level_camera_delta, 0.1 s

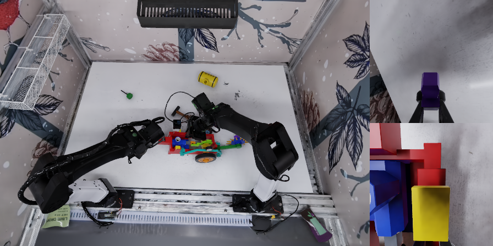R 2 840 368, -54 84 -3, -6 -1 100, 12. L -233 810 319, -37 83 42, 72 54 -43, 18. Camera 908, -1 89 45, 100 1 0

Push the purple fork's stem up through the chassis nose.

R500500500500500500488 L526488470514486479482
